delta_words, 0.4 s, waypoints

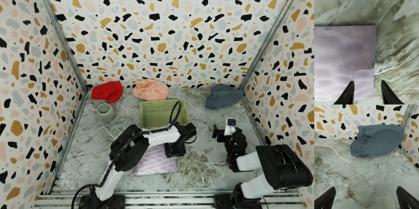R 378 770 489, 8 25 97, 100 -7 -7, 94. L 96 847 355, 0 100 -1, 100 0 10, 41. Camera 881, 1 77 64, 100 -1 0

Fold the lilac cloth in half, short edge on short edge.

R right 0 L right 1 down 29 near 3 tipaway 0 close 5
